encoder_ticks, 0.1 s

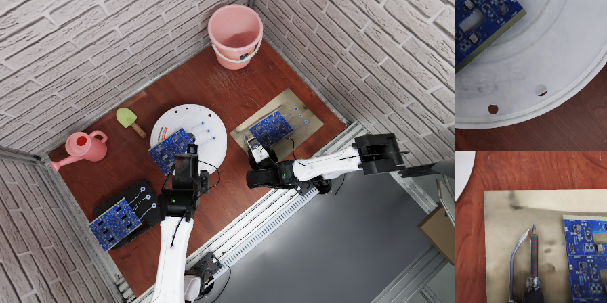R joints 60 77 29 -22 48 53, 228 -171 64, 75 -19 -63, -12 -98 15, 39. L joints -41 91 81 -60 -1 0, 273 72 182, 26 -22 -94, -65 -76 0, 40. Camera 145 41 918, 17 -14 -98, -63 -78 0
2728,2924,2376,1803,2597,2651,39,1584,3078,2975,1360,2040,2047,40

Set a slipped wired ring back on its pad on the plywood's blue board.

2728,2914,2388,1754,2593,2653,39,1584,3078,2975,1360,2040,2047,39
